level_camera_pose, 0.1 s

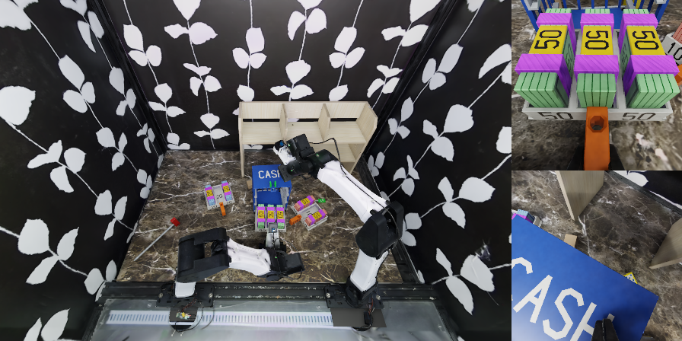R 115 662 547, -33 80 50, 83 -1 56, 2. L 69 839 331, 2 56 83, 100 0 -2, 16. Camera 883, 1 77 64, 100 -1 0
R529666387467580550583499556002 L517710333502556583600500498016

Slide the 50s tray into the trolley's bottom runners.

R529667386467581548583501556003 L518710336499556583600499501000
